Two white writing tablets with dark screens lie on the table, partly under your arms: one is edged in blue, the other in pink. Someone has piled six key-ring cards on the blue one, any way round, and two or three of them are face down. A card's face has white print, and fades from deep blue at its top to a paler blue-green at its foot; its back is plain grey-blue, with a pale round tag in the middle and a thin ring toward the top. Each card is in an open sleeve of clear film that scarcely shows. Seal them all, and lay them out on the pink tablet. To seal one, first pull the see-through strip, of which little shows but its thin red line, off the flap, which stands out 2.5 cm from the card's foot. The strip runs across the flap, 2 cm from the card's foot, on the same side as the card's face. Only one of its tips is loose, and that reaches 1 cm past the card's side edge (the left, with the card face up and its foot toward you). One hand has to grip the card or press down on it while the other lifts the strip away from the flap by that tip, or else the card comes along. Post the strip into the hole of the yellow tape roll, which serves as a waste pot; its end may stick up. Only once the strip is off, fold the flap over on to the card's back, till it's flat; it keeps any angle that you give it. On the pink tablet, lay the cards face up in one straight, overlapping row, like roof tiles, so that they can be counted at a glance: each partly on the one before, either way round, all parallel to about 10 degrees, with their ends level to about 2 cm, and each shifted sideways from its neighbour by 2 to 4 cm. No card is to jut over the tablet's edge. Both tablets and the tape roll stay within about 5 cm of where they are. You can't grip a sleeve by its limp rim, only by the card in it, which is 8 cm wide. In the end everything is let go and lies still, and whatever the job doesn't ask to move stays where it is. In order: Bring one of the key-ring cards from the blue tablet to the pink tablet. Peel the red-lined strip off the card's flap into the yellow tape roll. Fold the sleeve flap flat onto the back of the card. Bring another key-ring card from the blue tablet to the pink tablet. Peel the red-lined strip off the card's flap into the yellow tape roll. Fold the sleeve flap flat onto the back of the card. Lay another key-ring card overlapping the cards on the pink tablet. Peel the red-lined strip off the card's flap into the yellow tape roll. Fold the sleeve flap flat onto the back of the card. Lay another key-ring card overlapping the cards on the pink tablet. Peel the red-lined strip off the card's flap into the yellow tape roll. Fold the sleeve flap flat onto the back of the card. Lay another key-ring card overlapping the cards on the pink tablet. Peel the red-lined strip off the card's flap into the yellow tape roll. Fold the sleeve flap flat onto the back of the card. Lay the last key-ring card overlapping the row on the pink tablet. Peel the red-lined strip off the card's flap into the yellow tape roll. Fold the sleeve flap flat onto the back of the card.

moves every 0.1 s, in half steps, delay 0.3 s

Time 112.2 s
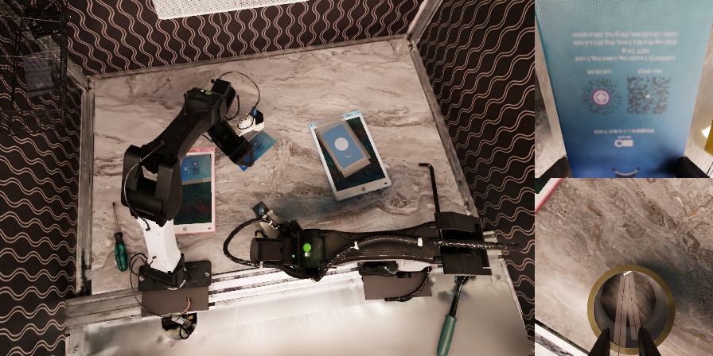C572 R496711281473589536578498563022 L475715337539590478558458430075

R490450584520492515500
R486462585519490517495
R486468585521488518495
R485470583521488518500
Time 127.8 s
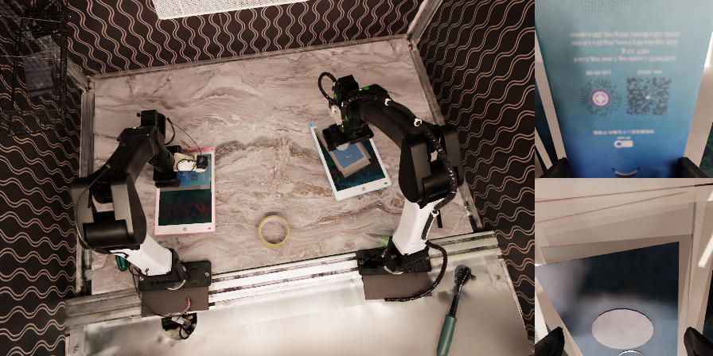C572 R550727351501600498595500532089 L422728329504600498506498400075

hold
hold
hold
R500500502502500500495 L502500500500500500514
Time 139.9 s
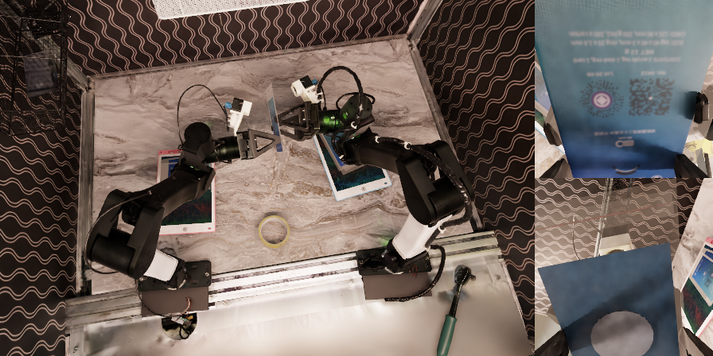C572 R496674342400493493492597521080 L499678334598502518509408462075

hold
R500502498498500500514
R500502498498500500513
R500500498498500500508
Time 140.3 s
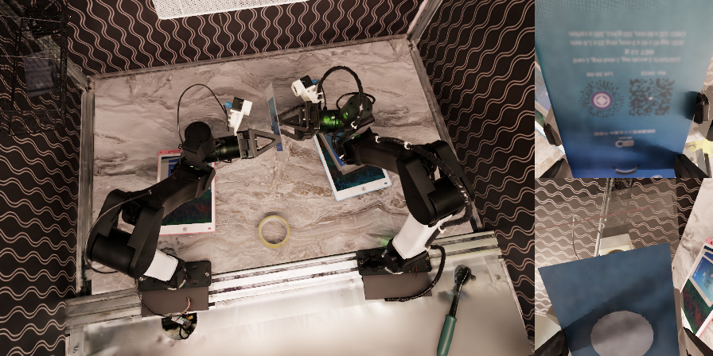C572 R496674342400493493492597521080 L499678335598502518509408462075

L499506496
L499506496
L498504498
R530500501500504500500 L499504496
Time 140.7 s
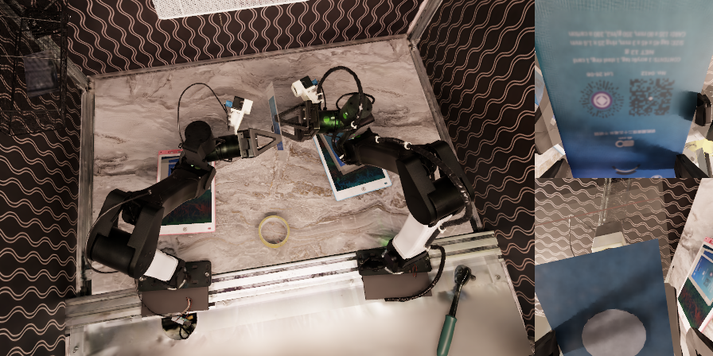C572 R496674342400494493493598520092 L499677335598502518509408461075

R558502503500510500500 L498504498
R584502508502514500500 L498504498
R571494514504514501500
R565488513510524500500 L472516497498494512490
R562488506517534497500 L446532497498490524490
R556500503522540487500 L442546497496486538490
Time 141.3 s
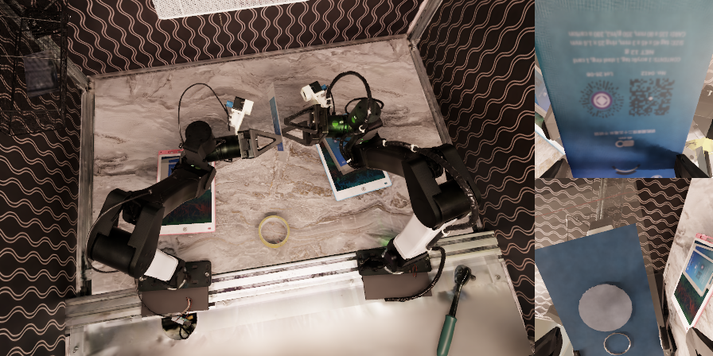C572 R504677342400496498495599516092 L500677334599502517509409461075

R546510516528546480500 L447554502497486546490
R531522521531546471500 L461570502493490556490
R525536520528544464500 L464576508490492559490
R525542520527538456495 L460574508492496563490
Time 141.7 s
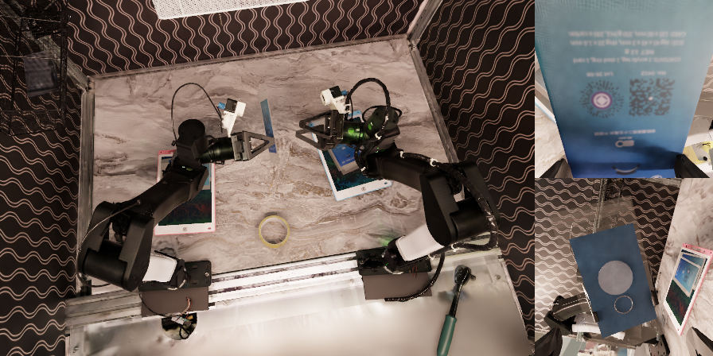C572 R512677340401498510501598521092 L494680334597511521519411459075

R521544518526532452495 L457572503492502563490
R520544513525526447494 L456572499490508563490
R520542513523522443494 L454578495486512563490
R518532513526518441494 L453582490482518562490
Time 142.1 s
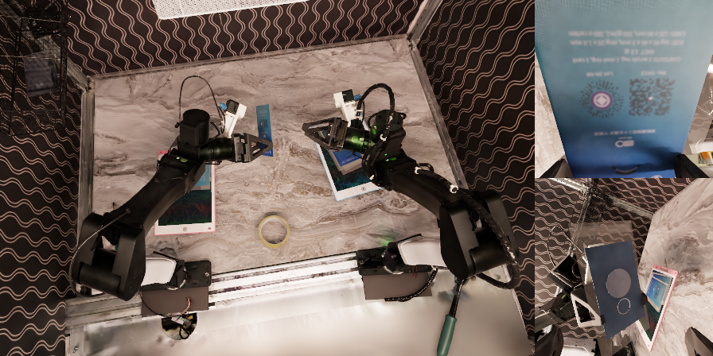C572 R515680341405511529521593531089 L491687335591535523542419459075

R520522515528514442494 L454576484480522560490
R520518513526508441494 L454568482480528558490
R522520514524506441494 L453562478479532555490
R522518512524502441494 L456558475478536551490
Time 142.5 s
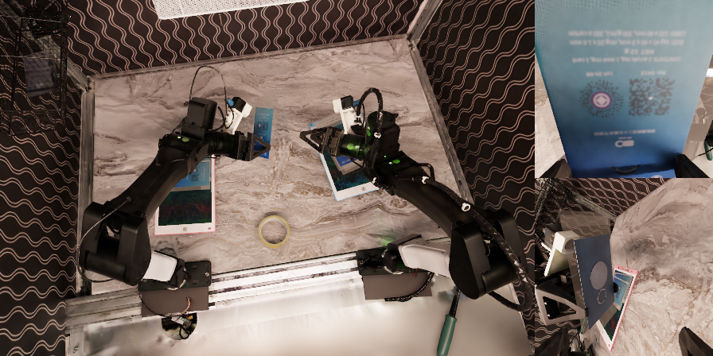C572 R517688340414532539547581536080 L487695338579558516559432456075

R523516510524498441494 L456556471474538548490
R523512508522496441494 L457552467471542544490
R523508510521492443494 L455548464469544542490
R521508509520490442494 L456542460468546537490
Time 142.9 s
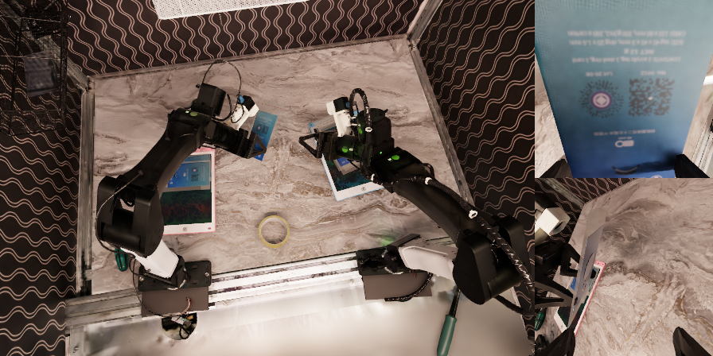C572 R519692340426552543567562541072 L484703340565576503566445449075

R521514509516486442494 L456538458466548535490
R521520509514486441494 L457534454464548535490
R521520509512484441494 L459532455462548534490
R502524511514484441494 L464518449465536527490
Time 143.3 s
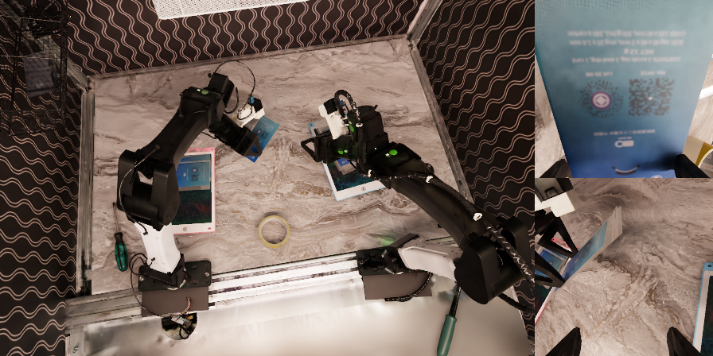C572 R521694340439566544578538550063 L480710342550586485563453439075

R483526516513484443494 L470504448470522520490
R467522519511488459494 L474492449475510514490
R466516523508496475494 L480488458480504511490
R471504526508502487494 L483488467484502510490
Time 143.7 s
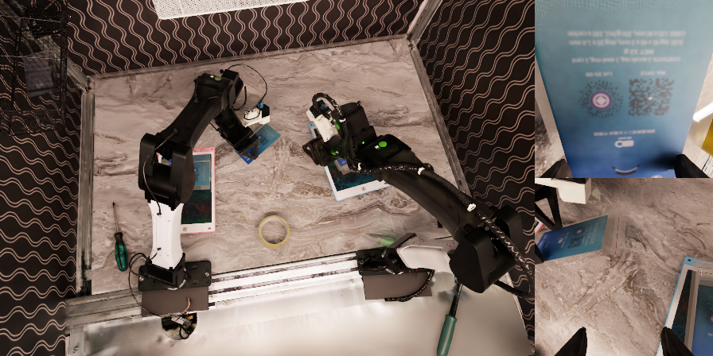C572 R521698339455579542580514559054 L477716342535589469555454430075

R471496526509504495494 L487488469485502508490
R471492526506504499494 L488490472485500508490
R473492526506506501494 L492492476487500506490
R473488526506506503494 L493496481489500504490
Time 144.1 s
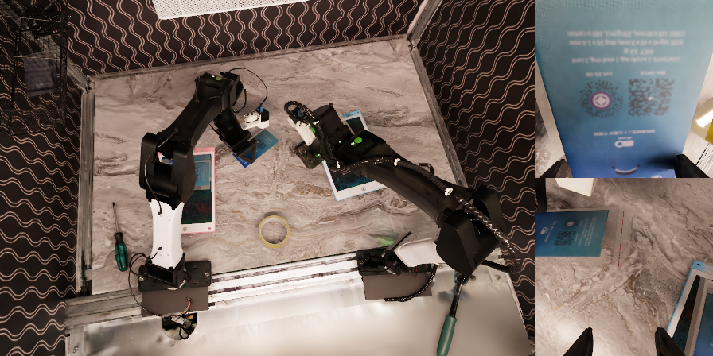C572 R515703339464584540577502564045 L476716339531588465554453430075

R474488524506506503494 L496500485491500503490
R474488524508506503494 L497502493
R474488524507506505494 L500504498
R478488523507506505494
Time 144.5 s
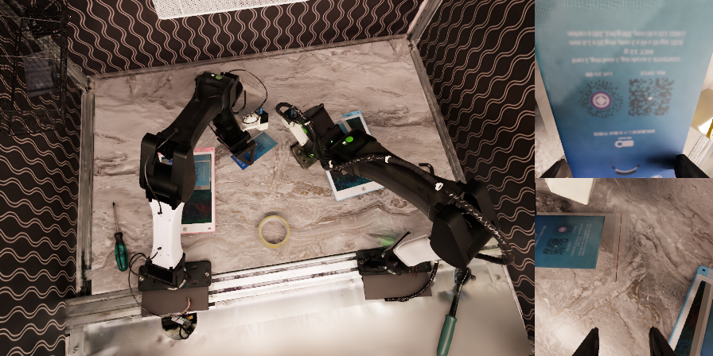C572 R512704340466585540577500564037 L475715337529587461555451432075

R482486523507506505495
R484482524507506505500
R486482524507506505500
R486482524505504505500
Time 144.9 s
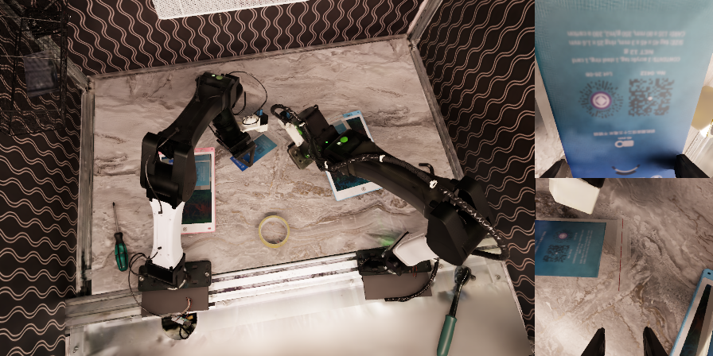C572 R511705340467585540577500564028 L474715336529587459555450433075

R488484522505504505500
R489486518505504505500
R496492512503504505500
R499496508
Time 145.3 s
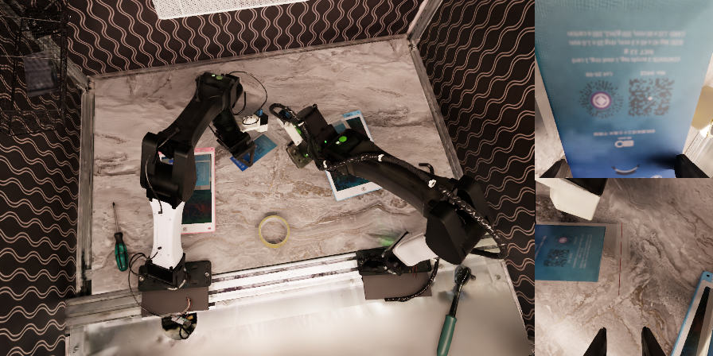C572 R510704341467585541577499564027 L474715336529587459555450433075

R499498504
hold
hold
hold
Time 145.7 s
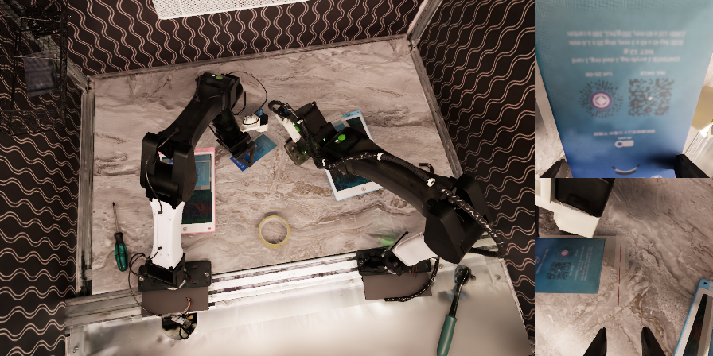C572 R508703343465583543578500563027 L474715336529587459555450433075

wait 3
R493512507
R488522510500502498500
R484528514
R486526512
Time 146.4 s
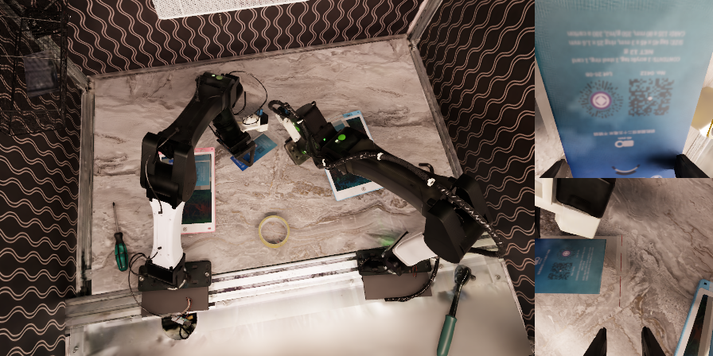C572 R508703343465583543578500562027 L475715336529587460555451433075

R486516510
R487510508
R487510508
R487512508
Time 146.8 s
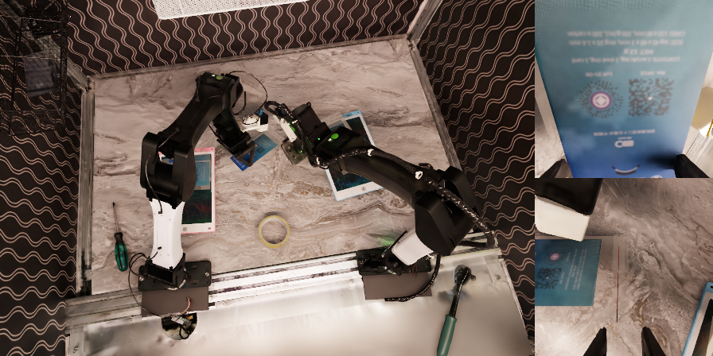C572 R507708345467584543579499561027 L475715336529587460555451433075

R487512506
R489510504
R491504503
R494500501
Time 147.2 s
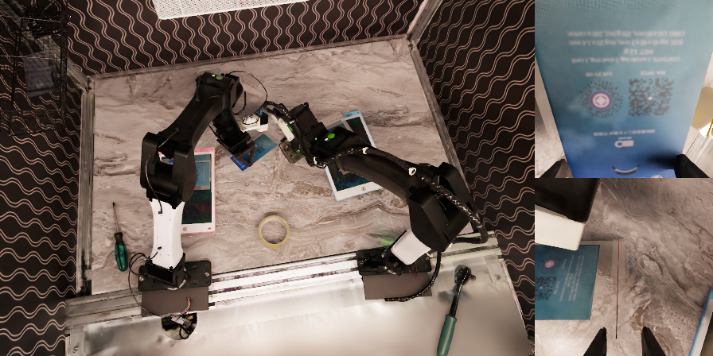C572 R506710346467584544579499561027 L475715336529587460555451433075

R496498499
R496500497
R496500497
R496500497
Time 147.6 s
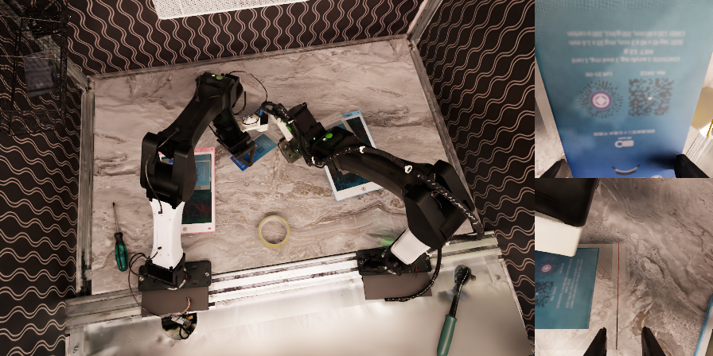C572 R505711347467584544579499561027 L475715336529587460555451433075

R499500496
R498500498
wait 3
R500500498500500498495
R500500498500500498495
R500500498500500498490
R502500500500500500490
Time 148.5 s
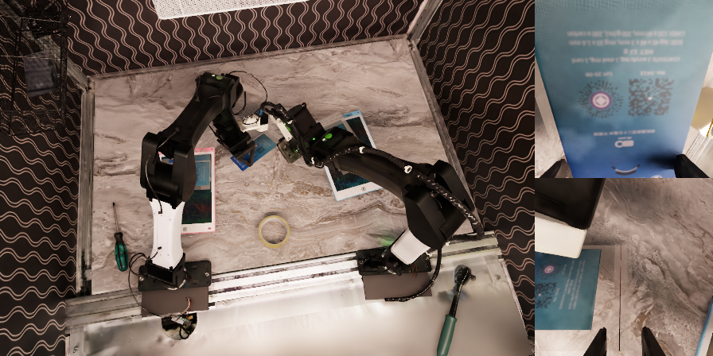C572 R504711347467583544579499561026 L475715336529587460555451433075

R502502500500500500491
R502502500500500500493
R502502500500500500495
hold
